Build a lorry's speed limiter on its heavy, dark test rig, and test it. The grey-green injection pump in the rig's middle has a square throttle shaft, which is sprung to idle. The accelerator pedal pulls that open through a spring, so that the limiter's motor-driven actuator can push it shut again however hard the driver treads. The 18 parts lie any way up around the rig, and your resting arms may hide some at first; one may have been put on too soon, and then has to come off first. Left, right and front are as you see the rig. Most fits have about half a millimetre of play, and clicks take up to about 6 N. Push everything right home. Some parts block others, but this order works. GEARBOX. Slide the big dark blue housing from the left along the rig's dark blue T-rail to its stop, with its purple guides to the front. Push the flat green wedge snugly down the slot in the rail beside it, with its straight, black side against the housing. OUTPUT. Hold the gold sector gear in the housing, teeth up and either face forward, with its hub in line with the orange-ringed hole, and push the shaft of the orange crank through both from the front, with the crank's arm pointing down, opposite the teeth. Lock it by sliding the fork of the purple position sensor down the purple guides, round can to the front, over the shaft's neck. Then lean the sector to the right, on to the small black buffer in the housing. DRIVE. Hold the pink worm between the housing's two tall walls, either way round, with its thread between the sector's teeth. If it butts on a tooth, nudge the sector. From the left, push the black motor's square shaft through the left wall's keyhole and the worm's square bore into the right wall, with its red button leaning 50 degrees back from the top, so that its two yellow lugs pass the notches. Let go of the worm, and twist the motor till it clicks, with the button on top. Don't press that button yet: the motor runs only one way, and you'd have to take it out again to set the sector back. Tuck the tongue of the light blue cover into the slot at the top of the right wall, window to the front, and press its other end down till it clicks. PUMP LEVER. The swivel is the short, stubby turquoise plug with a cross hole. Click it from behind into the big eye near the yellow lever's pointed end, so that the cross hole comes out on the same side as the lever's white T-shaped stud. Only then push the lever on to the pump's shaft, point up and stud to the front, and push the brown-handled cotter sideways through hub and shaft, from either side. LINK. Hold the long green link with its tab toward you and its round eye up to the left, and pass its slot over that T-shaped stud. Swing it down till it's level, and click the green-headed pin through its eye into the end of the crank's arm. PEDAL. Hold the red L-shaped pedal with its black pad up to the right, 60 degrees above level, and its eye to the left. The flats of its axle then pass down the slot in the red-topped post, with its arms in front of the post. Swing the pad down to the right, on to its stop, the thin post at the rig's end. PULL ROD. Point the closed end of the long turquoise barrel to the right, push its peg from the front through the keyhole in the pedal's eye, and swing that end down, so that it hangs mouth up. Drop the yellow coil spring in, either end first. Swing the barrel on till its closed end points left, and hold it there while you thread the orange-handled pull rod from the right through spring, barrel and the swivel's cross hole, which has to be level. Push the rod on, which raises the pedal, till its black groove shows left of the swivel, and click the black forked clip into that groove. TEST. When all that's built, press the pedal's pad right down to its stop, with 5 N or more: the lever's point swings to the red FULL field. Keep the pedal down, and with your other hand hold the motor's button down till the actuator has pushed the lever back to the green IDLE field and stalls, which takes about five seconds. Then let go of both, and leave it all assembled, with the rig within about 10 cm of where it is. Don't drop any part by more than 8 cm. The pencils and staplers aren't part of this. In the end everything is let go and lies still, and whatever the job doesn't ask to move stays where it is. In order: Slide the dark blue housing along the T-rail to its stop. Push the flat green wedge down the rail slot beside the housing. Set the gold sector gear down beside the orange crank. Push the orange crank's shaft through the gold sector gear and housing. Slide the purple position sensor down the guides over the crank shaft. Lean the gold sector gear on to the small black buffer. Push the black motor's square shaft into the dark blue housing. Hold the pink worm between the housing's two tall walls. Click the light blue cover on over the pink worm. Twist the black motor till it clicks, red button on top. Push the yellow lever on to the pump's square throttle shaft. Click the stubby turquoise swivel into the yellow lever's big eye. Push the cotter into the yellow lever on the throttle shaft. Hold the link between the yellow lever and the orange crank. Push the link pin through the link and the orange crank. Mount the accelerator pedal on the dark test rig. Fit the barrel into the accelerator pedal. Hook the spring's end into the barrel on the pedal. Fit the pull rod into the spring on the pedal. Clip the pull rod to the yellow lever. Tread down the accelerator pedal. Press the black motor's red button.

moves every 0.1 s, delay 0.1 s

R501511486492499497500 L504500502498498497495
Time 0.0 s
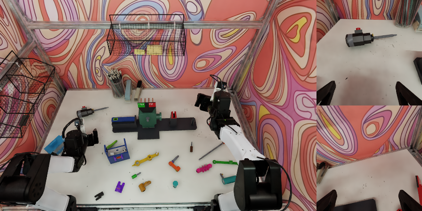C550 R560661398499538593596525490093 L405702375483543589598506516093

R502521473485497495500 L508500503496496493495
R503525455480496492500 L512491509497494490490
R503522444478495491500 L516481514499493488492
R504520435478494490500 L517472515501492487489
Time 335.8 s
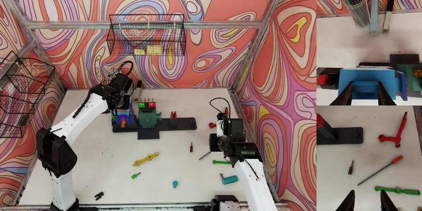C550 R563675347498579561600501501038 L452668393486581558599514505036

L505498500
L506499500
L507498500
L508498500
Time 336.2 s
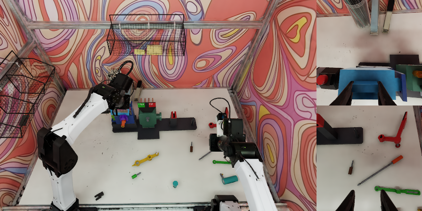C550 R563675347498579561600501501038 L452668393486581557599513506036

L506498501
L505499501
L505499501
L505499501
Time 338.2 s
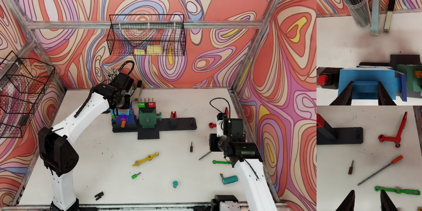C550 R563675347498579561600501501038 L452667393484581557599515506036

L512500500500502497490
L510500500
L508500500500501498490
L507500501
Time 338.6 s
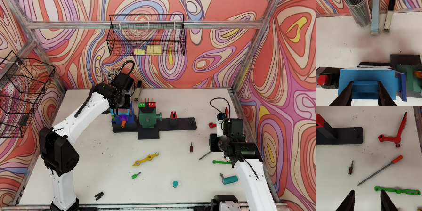C550 R563675347498579561600501501038 L452667393484581557599515506036

L507500501
L507500501
L507500501
L507500501
L507500501
L507500501
L507500501
L507500501
L503501500500501499490
L498501499500500500490
L496502498499500501490
L494502497498500502490
L492503495498500502490
L490503494497500503490
L487504493496499504490
L485504492496499504490
L483504491496499505490
L482504490495499505490
L483504490495499505490
L484504490495499505490
L488504489495500504490
L491504489495500504490
L492504490496500503490
L494504490496500503490
L496504490496501503490
L498503490496501503490
L497503491496501503490
L497503491496501503490
L497503491496501503490
L497503491496501503490
L497503491496501503490
L497503491496501502490
L497503491496501502490
L497503492496501502490
L498503493497500502490
L498503493497501502490
L498503493497500502490
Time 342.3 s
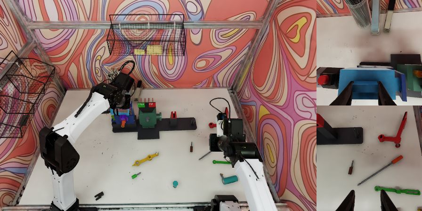C550 R563675347498579561600501501038 L453667393483581557599516506036

L498503493497500501490
L498503493497500501490
L498503494497500501490
L497503494497500501490
L497503494497500501490
L497503494497500501490
L497503494497500501490
L497501496498500501490
L498500498500501500490
L498499500501501499490
L499498502502501498490
L501498502502501498490
L502498502502501498490
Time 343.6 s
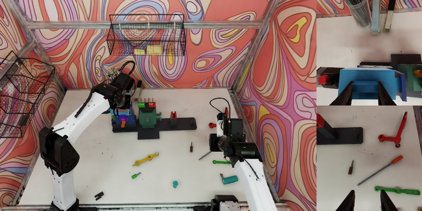C550 R563675347498579561600501501038 L453667393483581557598516506036

L504498502
L505498502
L506499502
L507499502
L507499503
L507499503
L507499503502501498490
L507499503502501498490
L507499503502501497490
L507499503502501497490
L507499503502501497490
L506499503502501497490
L508499503502501497490
L509500504501501497490
L511500504502501497490
L512500505502501496490
L514501505501501496490
L515501505501501496490
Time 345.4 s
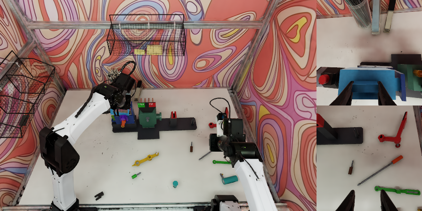C550 R563675347498579561600501501038 L453667393482580557598517506036

L514501505501501496490
L514501504502501495490
L511500504502501495490
L508500504502501496490
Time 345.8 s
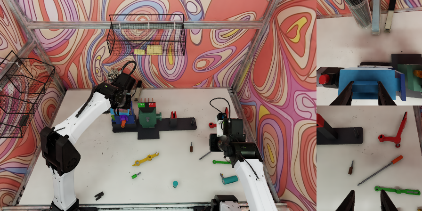C550 R563675347498579561600501501038 L453667393482580557598518506036

L509500504502501496490
L509500504502501496490
L509500504502501496490
L509500504502501496490
L509500504502501496490
L509500504502501496490
L509500504502501496490
L509500504502501496490
L509500504502501496490
L509500504502501496490
L509500504502501496490
L509500504502501496490
L509500504502501496490
L509500504502501496490
L509500504502501496490
L509500504502501496490
L509500504502501496490
L509500504502501496490
L508500504502501496490
L506499504501501495490
L504498504501501495490
L503498504501501495490
L503497505500501495490
L504497505500501495490
L505497504500501495490
L507497504501501495490
L507498504501501495490
L507499504501501495490
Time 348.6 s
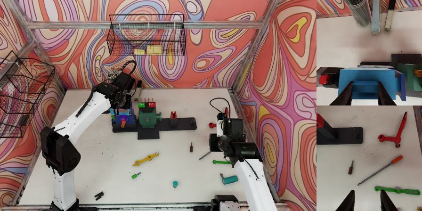C550 R563675347498579561600501501038 L453667393482581556598518506036

L506500504501501495490
L505500504501501495490
L505500504501501495490
L505500504501501495490
L505500504501501495490
L505500504501501495490
L505500504501501495490
L505500503501501495490
L504501503500501496490
L504500503500501497490
L504500502
L503499502
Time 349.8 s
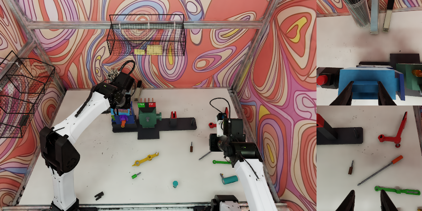C550 R563675347498579561600501501038 L453667393484581556599515505036

L502499502
L500499502
L499499503
L499499502
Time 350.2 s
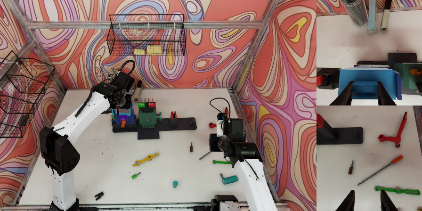C550 R563675347498579561600501501038 L454668393487582556599513504036

L500500503501499497490
L501501504501499494490
L502505503500499491490
L503508501499499490490
L500511500498499491490
L497514498497499493490
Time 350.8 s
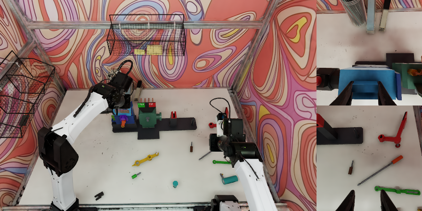C550 R563675347498579561600501501038 L454668393491583555600508505036

L497513498497499495490
L498513498497499497490
L498512498497499499490
L498511498497499499490
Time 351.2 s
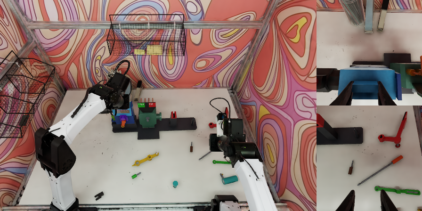C550 R563675347498579561600501501038 L454669393494583556600504505036

L498511498497499500490
L498512498496499500490
L498511498497499500490
L498511498497499500490
L498511498497499500490
L498511498496499500490
L498511498497499500490
L498511498497499500490
L498511498497499500490
L498511498497499500490
L498511498496499500490
L498511498497499500490
L498511498497499500490
L498511498497499500490
L495519494493499500490
L493526491490498501490
L493536486487499502490
L493545482483499503490
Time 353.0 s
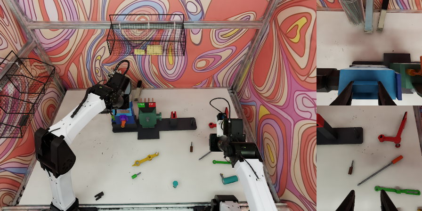C550 R563675347498579561600501501038 L454669393495583556600503505036

L492550480482499503490
L492556478479499505490
L492555479480499505490
L492554480480500506490
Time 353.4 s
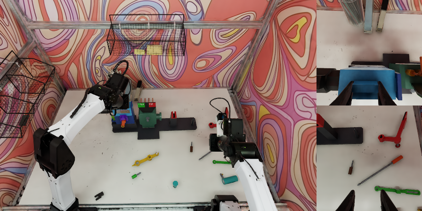C550 R563675347498579561600501501038 L454669393496583556600501505036

L493545485484499505490
L493536489488499504490
L495524494492499503490
L496513499497499501490
L496506500499499501490
L496500501501499500490
L496500501
L496501501
L496501501
L496501501
L496501501
L496501501
L496501501
L497501501
L497501501
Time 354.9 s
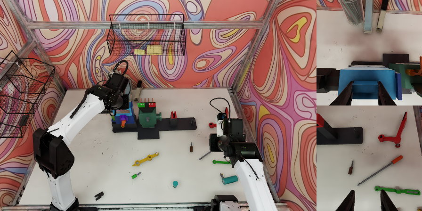C550 R563675347498579561600501501038 L454669393497583556600500505036

L497501501
L497501501
L498501501
hold
L499500501500500500514
L500499502501500500512
L499499501501499501509
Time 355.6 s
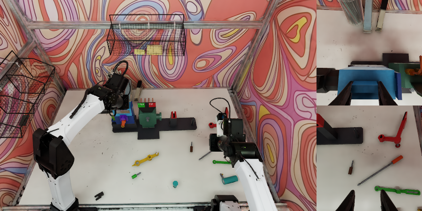C550 R563675347498579561600501501038 L454670393498583555600499504043

L495497502502498502500
L495493497501498503500
L495489493501498503500
L494482488500498503500
L492476484500497503500
L494470485502497503500
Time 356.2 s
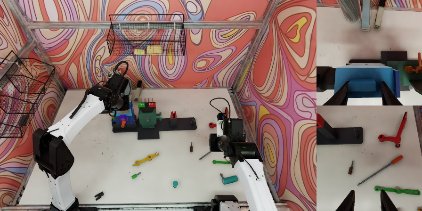C550 R563675347498579561600501501038 L455670391499585553600498504047

L496464489505498502500
L496464496508498501500
L494465501509497501500
L494468503510497501500
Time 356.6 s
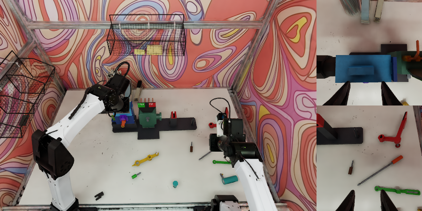C550 R563675347498579561600501501038 L456669387499587549600499503047

L494470504510497501500
L494471505510497501500
L494471505510497501500
L495474506509497501500
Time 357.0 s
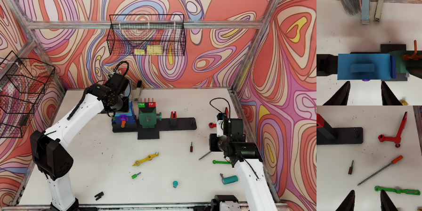C550 R563675347498579561600501501038 L455667386499586550600499503047

L495481505507498502500
L496492504504498502500
L497500503
L499502502
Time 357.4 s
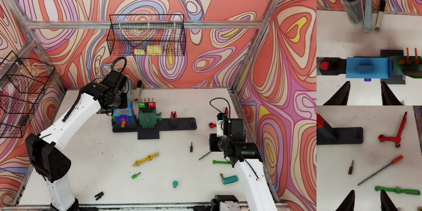C550 R563675347498579561600501501038 L454661387498583556600499505047

L501502502
L501503501
L502502501
L502503501
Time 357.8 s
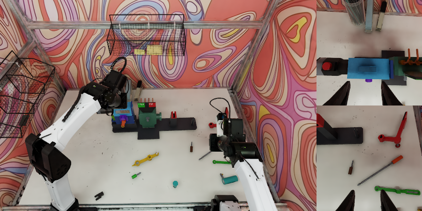C550 R563675347498579561600501501038 L454661387497582557600500506047

L501503501
L501503501
L501503500
L500503500
L500503500
L501503500
L500503500
L501503500
L500503500
L500503500
L495502503499491488500
L490502506498481476500
L481500507498470465510
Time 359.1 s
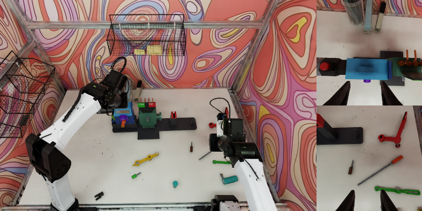C550 R563675347498579561600501501038 L454661388499583556599495509047

L471494507498462458510
L468486504499459455512
L469479502501459453507
L472478502502460452512
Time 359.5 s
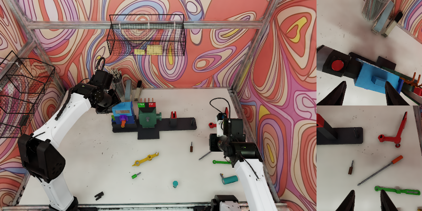C550 R563675347498579561600501501038 L444665390507584553582464546061

L473480503502461452509
L474492503502463454505
L473502502502465455500
L475518492499471465500
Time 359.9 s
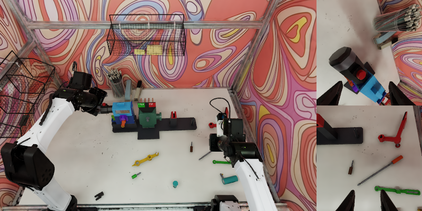C550 R563675347498579561600501501038 L432665390517579559535439572071

L476526486497476474500
L488513490500486483500
L496497497503493490500
L501484504506497494500
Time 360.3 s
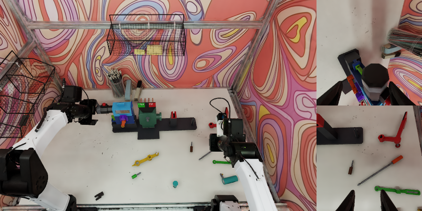C550 R563675347498579561600501501038 L424677386521579557502441581071

L501483503506499496500
L500485500504500497500
L500487499504500498500
L499489499503500498500
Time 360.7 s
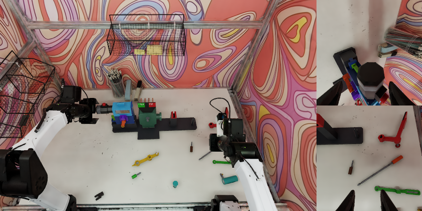C550 R563675347498579561600501501038 L425675387522577560499439579071

L499494499
hold
L500502500
L500502500
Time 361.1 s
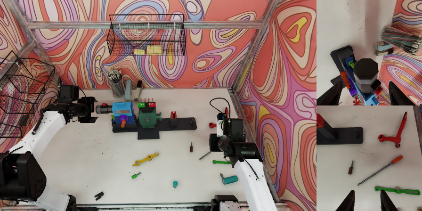C550 R563675347498579561600501501038 L424672387524575562497436577071

L500502500
L500502500
L500502500
L500502500
L500502500
L500502500
L500502500
L500502500
L500502500
L500502500
L500502500
L500502500
L500502500
L500502500
L500504504500499501500
L501507508501499502500
L502510511
L503510513
L503510512
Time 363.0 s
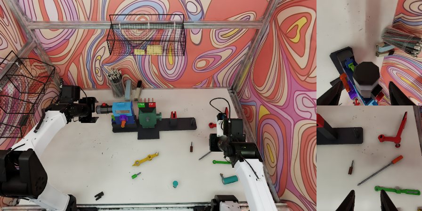C550 R563675347498579561600501501038 L424675388523575562497437578071

L504509511
L504508509
L504507509
L504507507501500500488
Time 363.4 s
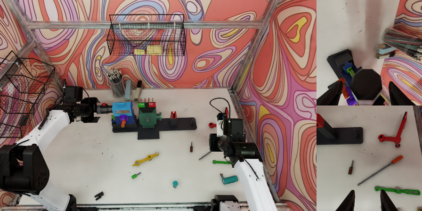C550 R563675347498579561600501501038 L425678391523575562497437577071

L504507506500500500488
L503504504500500501493
L503502503
L503499502
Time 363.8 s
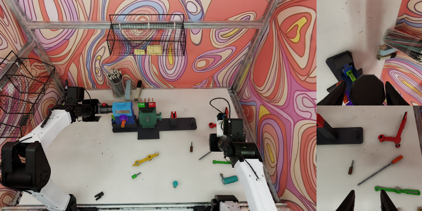C550 R563675347498579561600501501038 L425680392523576561497438578060

L503498502
L503498502
L502498502
L502498502
L500499502
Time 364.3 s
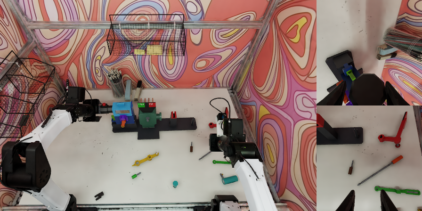C550 R563675347498579561600501501038 L426680392523576561498437578060

L500499502
hold
hold
hold
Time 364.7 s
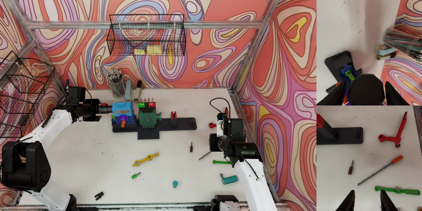C550 R563675347498579561600501501038 L426680393522575562498437577060

L500499500500500499471
L500499500500500499471
L500499500500500499485
L500500499499500499487
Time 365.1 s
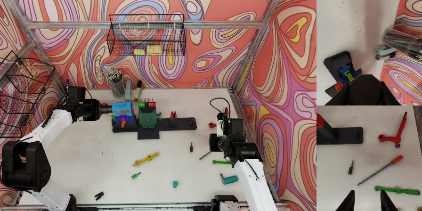C550 R563675347498579561600501501038 L426680393522575563497436577044

L500500499499500499487
L500500499499500500487
L500499500500500500490
L501497502501500500490
L503494504505501499490
L505492507509502499490
L505491507512502499490
L505490507515502499490
L505491506516501500490
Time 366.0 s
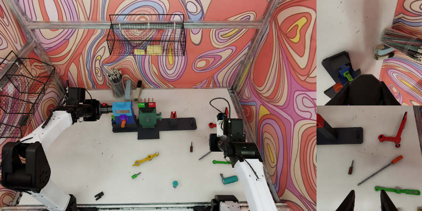C550 R563675347498579561600501501038 L426680393522573565498434575044

L504493505515501500490
L504496502511501500490
L504500499507501500490
L501503498502500500490
